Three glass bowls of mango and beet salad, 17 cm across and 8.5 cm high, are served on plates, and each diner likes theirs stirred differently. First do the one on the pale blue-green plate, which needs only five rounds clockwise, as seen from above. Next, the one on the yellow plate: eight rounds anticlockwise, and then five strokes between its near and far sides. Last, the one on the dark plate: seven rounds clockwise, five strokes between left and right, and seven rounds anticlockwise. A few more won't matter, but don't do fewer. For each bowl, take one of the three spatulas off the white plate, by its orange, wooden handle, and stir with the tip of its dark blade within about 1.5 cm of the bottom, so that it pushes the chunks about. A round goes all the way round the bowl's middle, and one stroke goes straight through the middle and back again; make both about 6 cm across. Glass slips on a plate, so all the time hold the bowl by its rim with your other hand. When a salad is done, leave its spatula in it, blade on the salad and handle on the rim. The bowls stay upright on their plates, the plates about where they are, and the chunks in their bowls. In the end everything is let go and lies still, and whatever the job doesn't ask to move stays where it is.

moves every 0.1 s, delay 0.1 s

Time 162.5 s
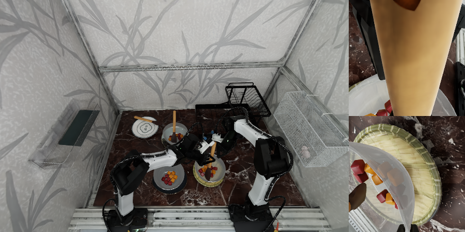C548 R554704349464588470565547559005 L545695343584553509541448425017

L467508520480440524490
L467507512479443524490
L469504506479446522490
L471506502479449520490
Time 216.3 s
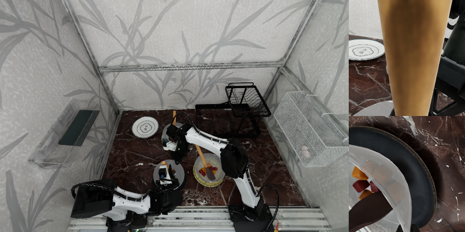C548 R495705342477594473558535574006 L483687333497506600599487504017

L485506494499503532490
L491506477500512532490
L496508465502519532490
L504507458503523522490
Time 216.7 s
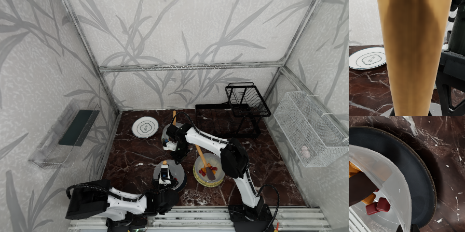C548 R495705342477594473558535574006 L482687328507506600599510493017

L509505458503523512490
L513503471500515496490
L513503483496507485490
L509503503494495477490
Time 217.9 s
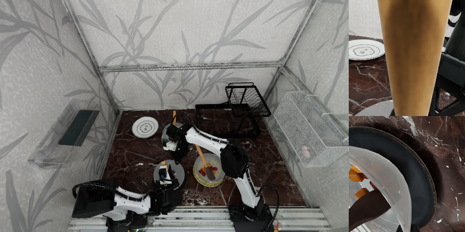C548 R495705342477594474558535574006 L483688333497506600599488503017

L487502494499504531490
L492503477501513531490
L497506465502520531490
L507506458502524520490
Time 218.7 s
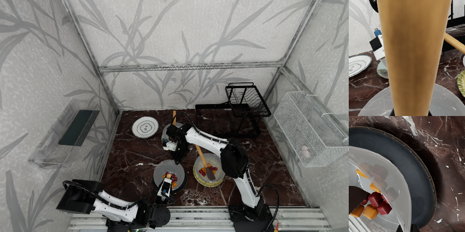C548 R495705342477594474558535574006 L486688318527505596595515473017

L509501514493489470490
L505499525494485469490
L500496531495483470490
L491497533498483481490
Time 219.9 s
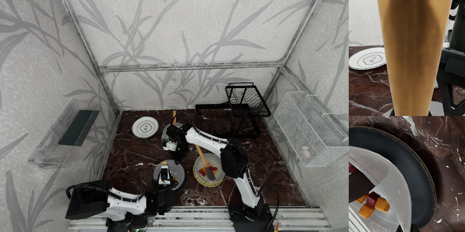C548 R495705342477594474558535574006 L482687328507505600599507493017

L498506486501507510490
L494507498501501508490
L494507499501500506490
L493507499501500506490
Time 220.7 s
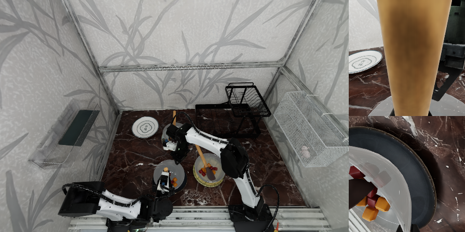C548 R495705342477594474558535574006 L483687325514505599598510486017

L495506500500499506490
L496505500500499507490
L496505500501499507490
L496505501501499507490
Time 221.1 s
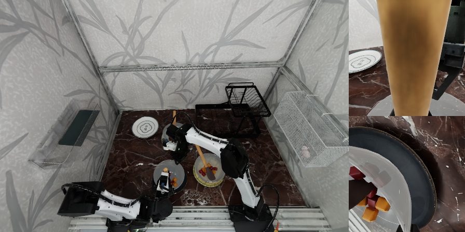C548 R495705342477594474558535574006 L483687324515505599598509485017

L496505501501499507490
L496505501501499506490
L496505501501499506490
L496505501501498506490
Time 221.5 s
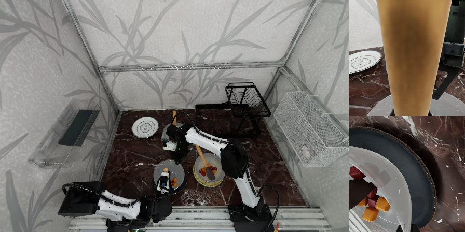C548 R495705342477594474558535574006 L483687324515505599598510485017

L496505501500498506490
L496505501500498506490
L495505501500498506490
L495505501501499506490
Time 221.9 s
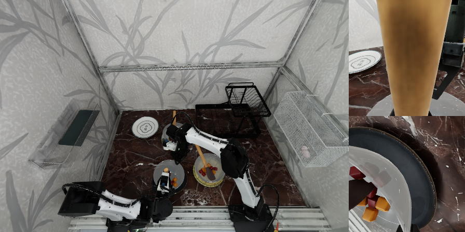C548 R495705342477594474558535573006 L483687324515505599598510485017

L495504501501499506490
L495504501501499506490
L496505501501498506490
L495504501501498506490
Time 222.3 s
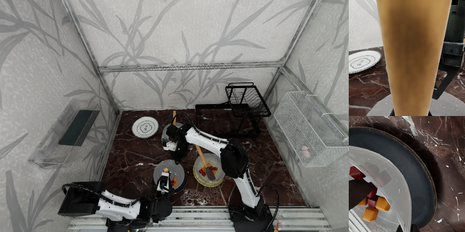C548 R495705342477594474558535573006 L483687324515505599598510484017

L495504501501498506490
L495504501501498506490
L495504501501498506490
L503505484502508509490
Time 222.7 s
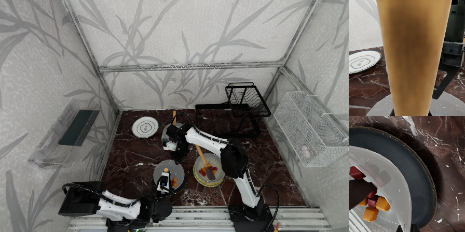C548 R495705342477594473558535573006 L483687324515505599598510484017

L510506468503518513490
L514505470500515502490
L519496483495507483490
L519494503492496470490
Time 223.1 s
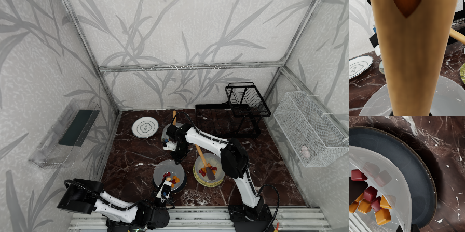C548 R495705342477594473558535573006 L484690317527505596593524472017

L520493514490490461490
L515491526491486459490
L511491532492486461490
L504492533495487471490
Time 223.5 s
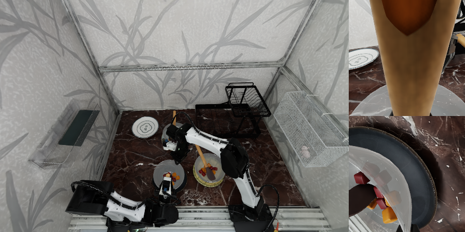C548 R495705342477594473558535573006 L485690324510504599599503490017

L499492531497487481490
L497493524498491494490
L495493518499494504490
L498494504499502512490
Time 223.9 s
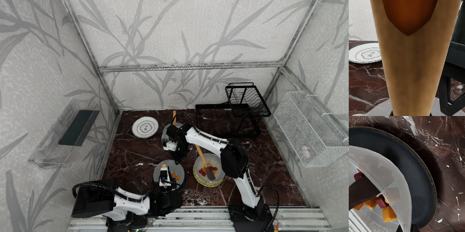C548 R495705342477594473558535573006 L482690332497506600600499503017

L496495496499506520490
L500496480501514521490
L507496467502521520490
L514497460502524511490
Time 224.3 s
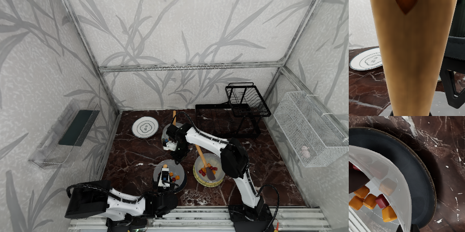C548 R495705342477594474558535574006 L481689326509506599598519490017

L517496460501523502490
L520496473497514488490
L521496485494506476490
L520494504491496466490
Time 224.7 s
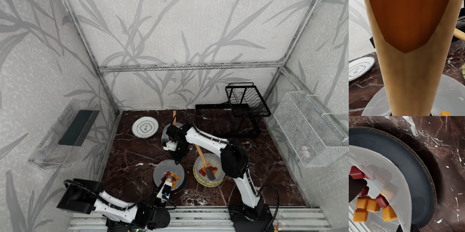C548 R495705342477594474558535574006 L484690317527505596593525472017

L520491515490490459490
L516490526490487458490
L512491531492486460490
L505492532495487471490
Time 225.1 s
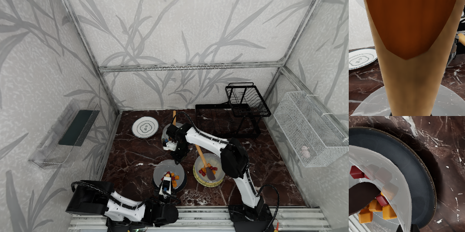C548 R495705342477594474557535574006 L485690323512504599599506487017

L500492531498487481490
L496492524499491494490
L495492518499495504490
L497493504499502513490
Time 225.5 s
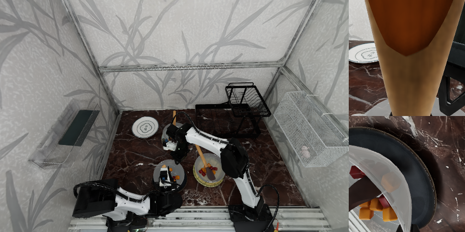C548 R495705342477594474558535574006 L482690331498505600600499502017

L495494496499505520490
L500496479501514521490
L507497466501521520490
L515498460501525510490
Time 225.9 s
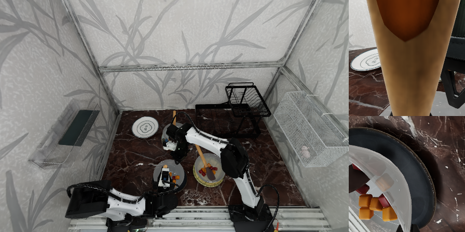C548 R495705342477594474558535574006 L481689326509505599598520490017

L518496461500524501490
L520497474497514487490
L523496485494506475490
L521494504491496465490
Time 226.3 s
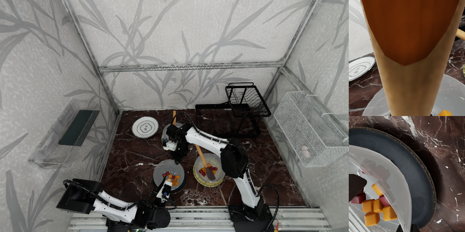C548 R495705342477594474558535574006 L484690317527505596592526473017

L521489515490489457490
L516489526490487457490
L512490531492486460490
L503491532495487472490
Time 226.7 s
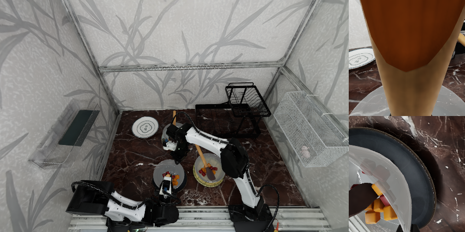C548 R495705342477594474558535574006 L485690324510504599599503490017

L499491531498487481490
L496492524499491494490
L496492518499494503490
L498493504499502513490
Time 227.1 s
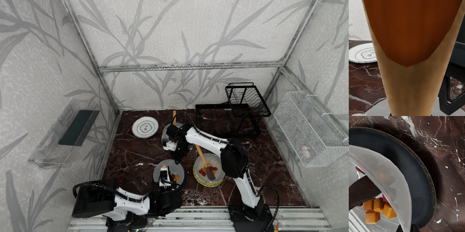C548 R495705342477594474558535574006 L482690331498506600600499502017

L495494495500505520490
L499496479501514522490
L507496466502521520490
L514496460502524510490
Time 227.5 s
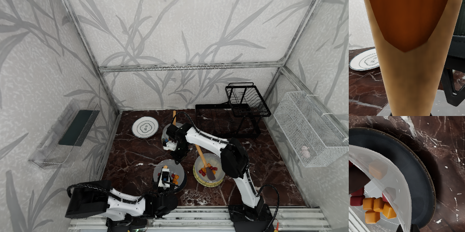C548 R495705342477594474558535574006 L481690328506506600598517493017

L518496461501523500490
L520495475497513486490
L522494487493505474490
L520492505491495465490
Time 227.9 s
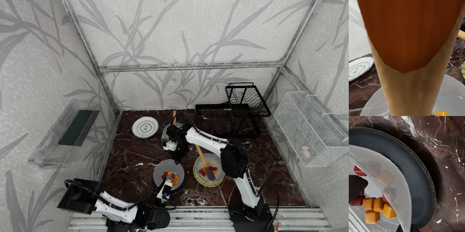C548 R495705342477594474558535574006 L484690317527505596592526472017

L521490515490490458490
L516490526491487458490
L512490532492486460490
L504491533495487471490
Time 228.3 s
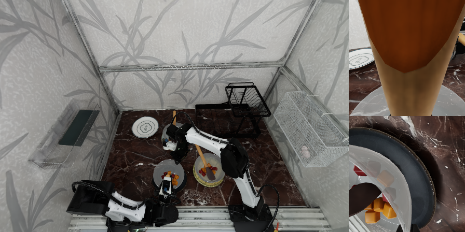C548 R495705342477594474558535574006 L485690324510504599599503490017

L499491531497488481490
L496492523499491494490
L496492517499495504490
L499493503499502513490
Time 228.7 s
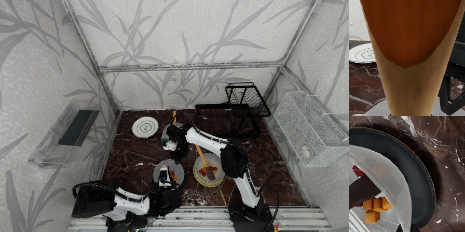C548 R495705342477594474558535574006 L482690331498505600600499502017

L496494495500506520490
L500496478501514521490
L507496466502522519490
L515497460502524510490
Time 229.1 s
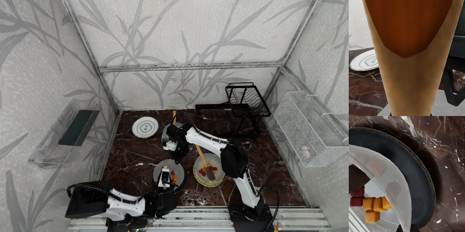C548 R495705342477594474558535574006 L480689328506505600598517493017

L519496461500523499490
L522495475497513485490
L522494487493505473490
L519492506492495469490
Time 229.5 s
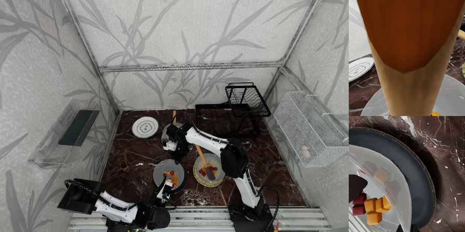C548 R495705342477594474558535574006 L484690317527505596592527473017

L519490517492490467490
L518490515492493470490
L517491507493499475490
L516492500495503480490
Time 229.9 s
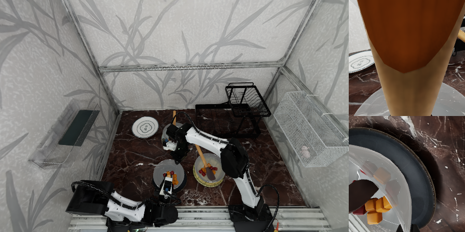C548 R495705342477594474558535574006 L485690321515504599598513485017

L516492499495504482490
L516492499495504483490
L517492499495505483490
L515492499496504485490
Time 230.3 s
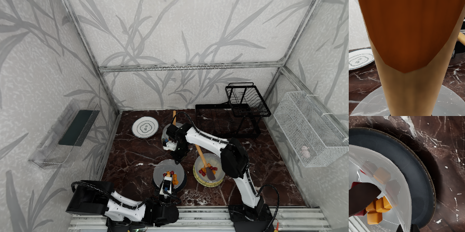C548 R495705342477594474558535574006 L487690321517505598598508483017

L510493499497502488490
L507493499498501491490
L504495499499501494490
L500497500
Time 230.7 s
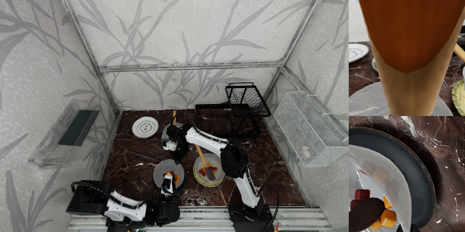C548 R495705342477594474558535574006 L489689321519506598598498481017

hold
hold
hold
hold
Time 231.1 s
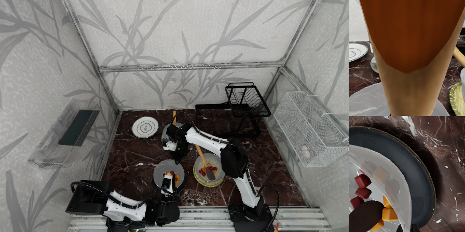C548 R495705342477594474557535574006 L490688321519506598598496481017

L498502500
L498502500
L499502500
hold
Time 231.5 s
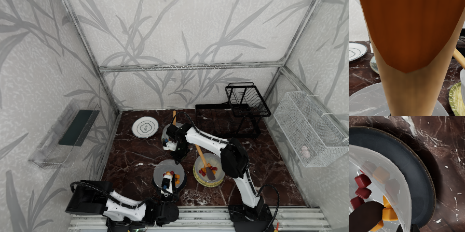C548 R495705342477594474557535574006 L490688321520506598598495481017

hold
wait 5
L498501512500493496490
L496500524499486492490
L490499531500483496490
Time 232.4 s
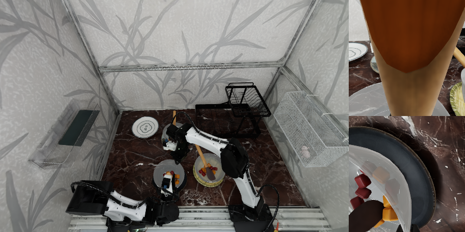C548 R495705342477594474557535574006 L488690324515506599599496485017

L487495530500484499490
L485496519501490510490
L484498511501494519490
L489499494502503526490
